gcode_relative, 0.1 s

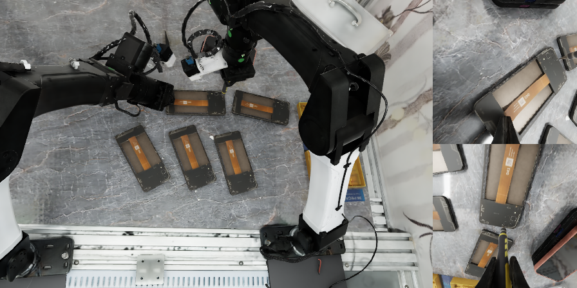R 381 -140 99, -3 -3 -100, 98 20 -4, 14. L 365 0 22, 20 -61 -77, -51 -73 45, 0. Camera -8 10 707, 34 -17 -93, -6 -99 15

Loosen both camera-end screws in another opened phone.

T1 G91 G1 X-2.6 Y-8.9 Z-0.1 A0.1 B-0.5 C-2.6 S0.0
